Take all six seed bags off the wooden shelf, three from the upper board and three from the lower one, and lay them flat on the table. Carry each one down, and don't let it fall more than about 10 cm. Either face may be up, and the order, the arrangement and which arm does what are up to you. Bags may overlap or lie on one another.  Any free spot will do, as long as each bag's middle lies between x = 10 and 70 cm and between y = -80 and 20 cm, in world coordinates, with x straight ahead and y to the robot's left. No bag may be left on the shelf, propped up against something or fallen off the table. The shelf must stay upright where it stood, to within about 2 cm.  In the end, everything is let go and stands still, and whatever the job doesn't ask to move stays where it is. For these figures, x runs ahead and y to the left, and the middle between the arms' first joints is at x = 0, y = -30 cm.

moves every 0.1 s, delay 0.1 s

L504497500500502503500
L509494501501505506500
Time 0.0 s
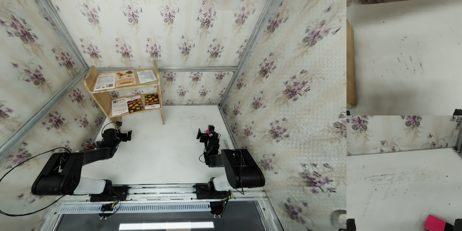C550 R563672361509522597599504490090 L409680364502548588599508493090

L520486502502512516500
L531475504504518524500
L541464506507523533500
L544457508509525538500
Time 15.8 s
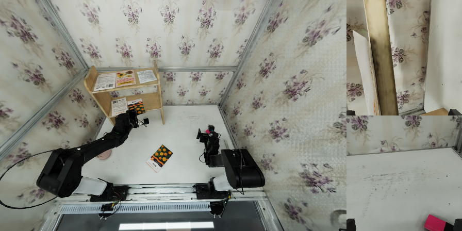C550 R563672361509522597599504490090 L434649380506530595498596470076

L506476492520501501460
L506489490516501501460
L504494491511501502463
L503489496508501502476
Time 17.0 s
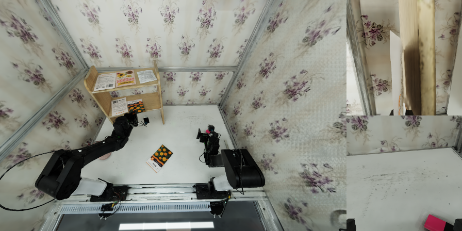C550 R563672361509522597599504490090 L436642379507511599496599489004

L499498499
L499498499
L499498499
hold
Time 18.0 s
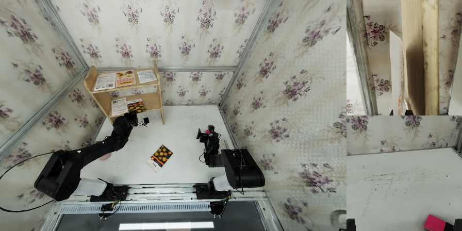C550 R563672361509522597599504490090 L436641379508510599497599490004

L505487466499508500496
L509481450498513500496
L514482433497518500496
L519486425495522501496
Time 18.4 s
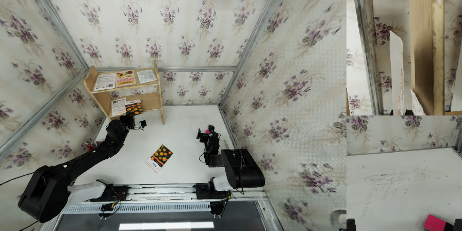C550 R563672361509522597599504490090 L435633367513507599497600493004

L520507429490522504496
L520525437485521506496
L518555449477519509496
L516576457471518512496
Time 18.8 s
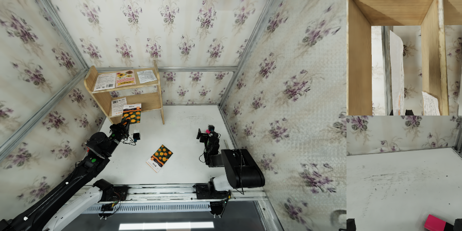C550 R563672361509522597599504490090 L439626344531505595497600495004

L515594462469516514496
L514602464469515515496
L513600466473514513496
L510592468477512512496
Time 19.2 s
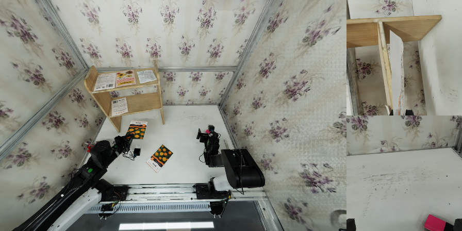C550 R563672361509522597599504490090 L442649332541532585484595472005

L509574473483510509496
L508558477488508506496
L507537484492506503496
L506522490496505501496
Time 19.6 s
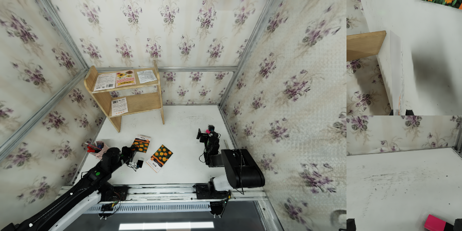C550 R563672361509522597599504490090 L443674324544551574472586457005

L505509496499503500540
L505505499500503499540
L505504499499503500540
L504503499499502500540
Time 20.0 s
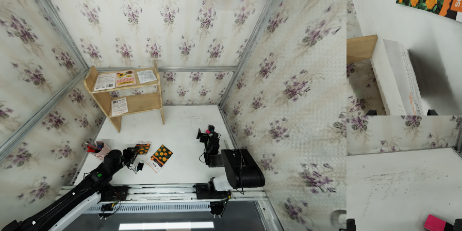C550 R563672361509522597599504490090 L443678322544552573471585456046

L504503498498502500540
L504503498498502500521
L504503498
L503502498
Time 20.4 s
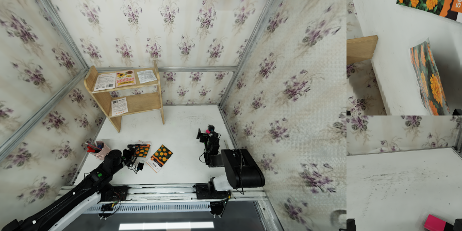C550 R563672361509522597599504490090 L444678322545553572471585456089

L503501499
L502499499
L502499500
L501498500
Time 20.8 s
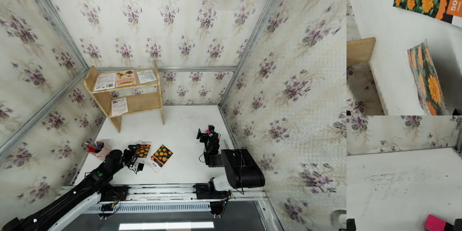C550 R563672361509522597599504490090 L444679322545554571470584456089

hold
L500498500
L500498501
L500498501
L500498501
L500498501
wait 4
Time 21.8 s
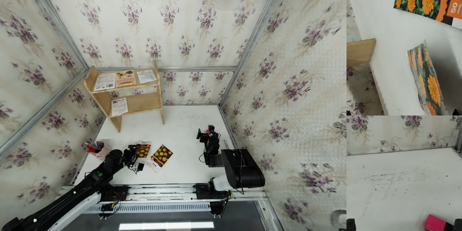C550 R563672361509522597599504490090 L444678322546553571470584456089

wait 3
L499501498
L498502497499500501500
L494505492496500502500
L492509487494500504500
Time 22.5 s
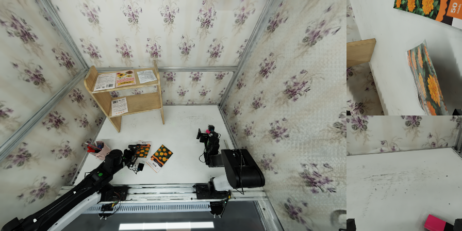C550 R563672361509522597599504490090 L444679322546554571470584455089

L488512480491500505500
L485516474489501507500
L481519472487500508500
L481520471486500509500
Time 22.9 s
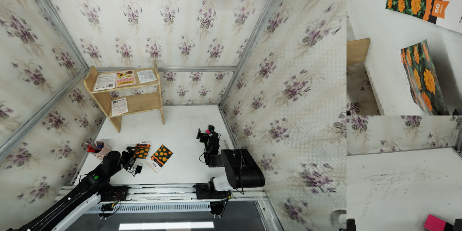C550 R563672361509522597599504490090 L442679317545558568468582452089

L479514481487497508500
L479505490490494507500
L478492507494490504500
L480484518498488502500
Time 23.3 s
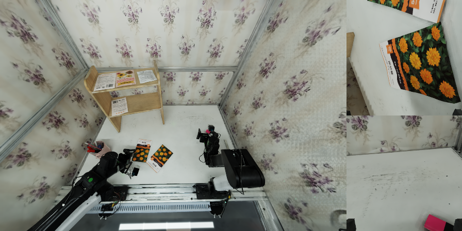C550 R563672361509522597599504490090 L436679314538565565467576443089

L478477532501485501500
L480471541505485499500
L479461553510484498500
L477454561514484497500
